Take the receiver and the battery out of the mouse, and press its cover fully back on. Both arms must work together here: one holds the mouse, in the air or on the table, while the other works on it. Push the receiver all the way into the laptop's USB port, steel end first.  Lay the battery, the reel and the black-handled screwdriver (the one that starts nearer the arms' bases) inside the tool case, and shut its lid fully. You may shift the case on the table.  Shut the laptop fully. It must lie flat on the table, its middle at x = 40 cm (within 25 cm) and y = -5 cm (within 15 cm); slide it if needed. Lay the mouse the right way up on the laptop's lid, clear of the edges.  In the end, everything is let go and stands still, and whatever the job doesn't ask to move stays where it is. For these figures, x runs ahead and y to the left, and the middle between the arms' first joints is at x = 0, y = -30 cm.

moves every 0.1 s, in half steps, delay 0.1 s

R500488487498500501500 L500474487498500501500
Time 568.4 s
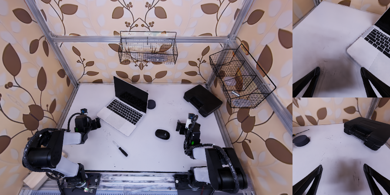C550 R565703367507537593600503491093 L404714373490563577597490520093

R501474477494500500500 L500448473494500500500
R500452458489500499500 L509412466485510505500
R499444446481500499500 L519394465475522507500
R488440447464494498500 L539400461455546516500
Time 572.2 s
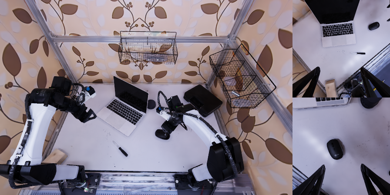C550 R529700351477596518558498581081 L428650350530589534576499435093

R489552478492484500500
R494528487494492502500
R497516490496496501500
R499514490494498502500
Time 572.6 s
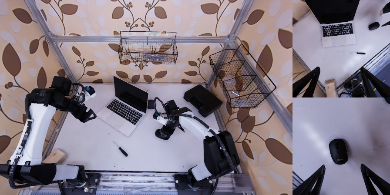C550 R528705350477596516553499585081 L428650350530589534576499435093

R500514487494498502500
R500514487494498502500
R500514487494500500500
R501512489
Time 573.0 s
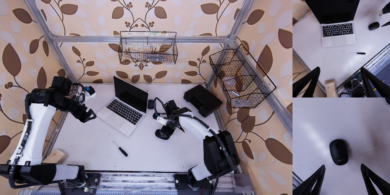C550 R528706349476596514552500585081 L428650350530589534576499435093

R500506494
R501504496
hold
hold
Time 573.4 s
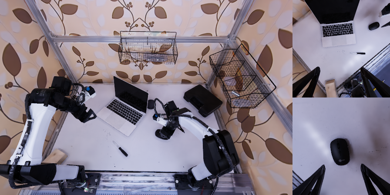C550 R528707348476596513552501586081 L428650350530589534576499435093

R490516501498488501500
R479532506500474500500
R479530506500476500500
R478530509502478501500
R481522512505480503500
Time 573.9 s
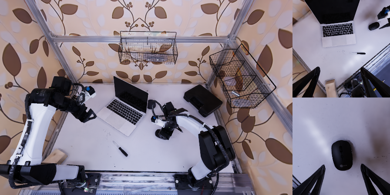C550 R525712348476597509544503590081 L428650350530589534576499435093

R481524512505482503500
R484524509502488501500
R486520508504492501500
R488518508504494501500
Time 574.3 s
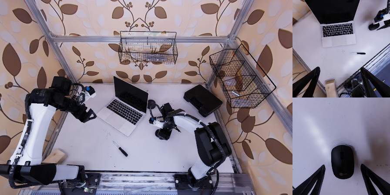C550 R523716349475596507539503592081 L428650351530589534576499435093

R490516507
R492516507
R494516508
R495514506
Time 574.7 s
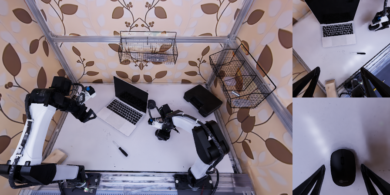C550 R522719349474596508538503593081 L428650351530589534576499435093

R497510505
R499504504
R499502504
hold
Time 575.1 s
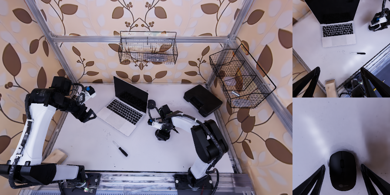C550 R521720350474596508537502593081 L428650351530589534576499435093

hold
R501500502500500500460
R500500500500500500460
R500500500500500500460
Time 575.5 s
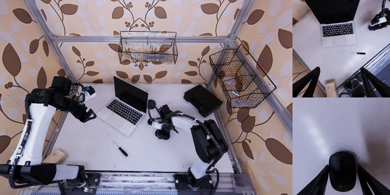C550 R521720350474596508537502593057 L428650351530589534576499435093

R501500502500500500460
R501500502500500500460
R501500502500500500460
hold
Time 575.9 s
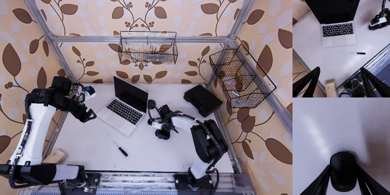C550 R521720350474596508537502593057 L428650351530589534576499435093

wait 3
R501474498
R503450495498500499490
R486426496499508498490
R468406499504516499490
R426422476504524499490
R396446454504534499490
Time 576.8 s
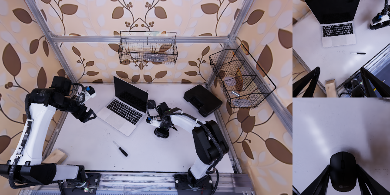C550 R516711350475596509539502592057 L428650351530589534576499435093

R380470431502536501490
R378476426503540503490
R406488449506532507490
R426502474509522510490
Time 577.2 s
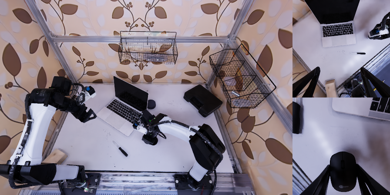C550 R496710334476597508543503590057 L428650351530589534576499435093

R460526499509518508490
R484546511507516504490
R500548508506512500490
R500538508504510501490
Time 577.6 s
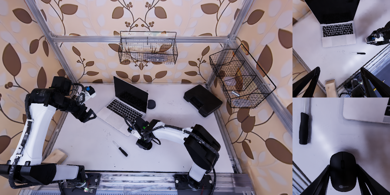C550 R493717332476597510548503588057 L428650351530589534576499435093

R497518509507508502490
R495508510507506502490
R496502507505506503490
R498498507505506503490
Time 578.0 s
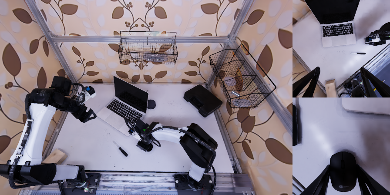C550 R493720332476597510548503587057 L428650351530589534576499435093

R499498504504506501490
R499498504504506501490
R501498504504506501490
R501498504504506501490
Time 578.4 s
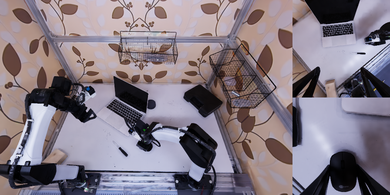C550 R492720333476596511549502587057 L428650351530589534576499435093

hold
hold
hold
R502498501
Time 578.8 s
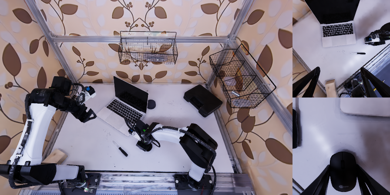C550 R492720333476596512551502586057 L428650351530589534576499435093

hold
hold
hold
R502498501500498500524
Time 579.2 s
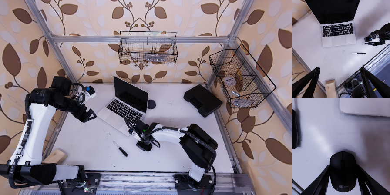C550 R492720333476596513551501586057 L428650351530589534576499435093

R502498501500498500524
R502498501500498500522
R498496501
R496496501
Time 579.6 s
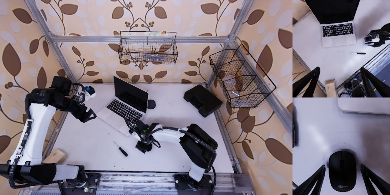C550 R493720333477596513551500586080 L428650351530589534576499435093

R496496499
R496496499
R496496499
R496496499
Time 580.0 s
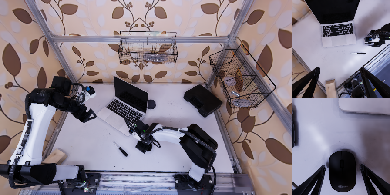C550 R493720333477596513550500586080 L428650351530589534576499435093

R496496499
R496496499
R496496501
R498496501
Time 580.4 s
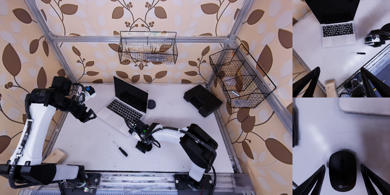C550 R493720333477596513550501587080 L428650351530589534576499435093

R498496501
R498496501
R497498503
hold
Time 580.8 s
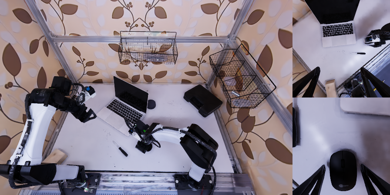C550 R493720333476596513550501587080 L428650351530589534576499435093

hold
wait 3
R503476497499502498500
R505450496497502497500
R528414509505512496511
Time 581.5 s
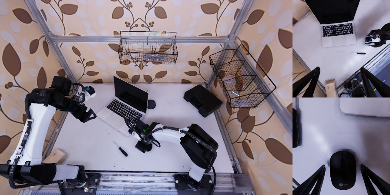C550 R492717333477596512550501587080 L428650351530589534576499435093

R549390519513522494511
R585384533525540493506
R608390547533554490500
R606416581542568494500
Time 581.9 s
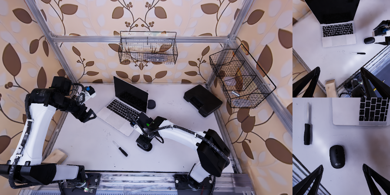C550 R499697338476593526561493579090 L428650351530589534576499435093

R592434614547578496500
R580460643551584497500
R573472662556586500500
R577476669559590501500
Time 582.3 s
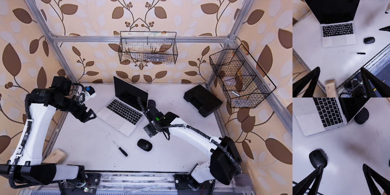C550 R513689356492585552584478549090 L428650351530589534576499435093

R586472669563590502500
R598460661568594505500
R608452652575594505500
R622448637579596506500
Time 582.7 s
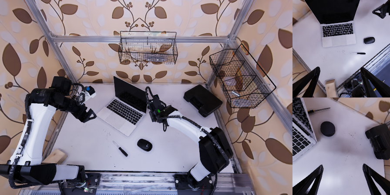C550 R528687379520569569595470503090 L428650351530589534576499435093

R635448623581598505500
R639454609580596503500
R638458601580592503500
R622484603571580502500
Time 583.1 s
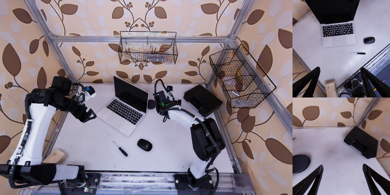C550 R550683397552546572585477453090 L428650351530589534576499435093

R608506610565570500500
R598536611558560499500
R593558604553556497500
R578562573539544497500
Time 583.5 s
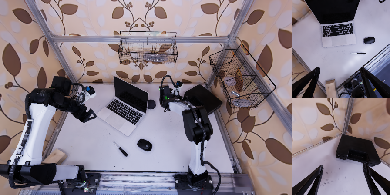C550 R567690415573530562567490426090 L428650351530589534576499435093

R560554547526532496500
R534524517518520497500
R514502506516514497500
R504496501514510498500
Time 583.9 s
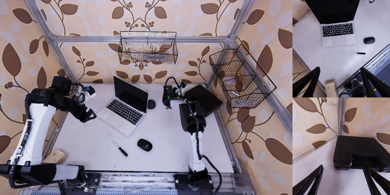C550 R575697421579526556559494419090 L428650351529589534576499435093

R504500499512510499500
R503504495510510497500
R503506495508508498500
R501508496506508498500
